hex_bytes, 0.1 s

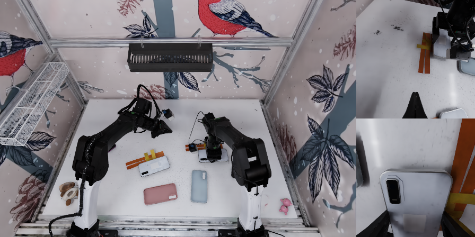R 155 880 465, 1 100 -3, -4 3 100, 72. L -52 792 549, 80 60 7, 16 -10 -98, 0. Camera 912, -1 78 62, 100 1 0

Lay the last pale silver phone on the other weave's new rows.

8008077FE8008008005A5800800800800800800FFF
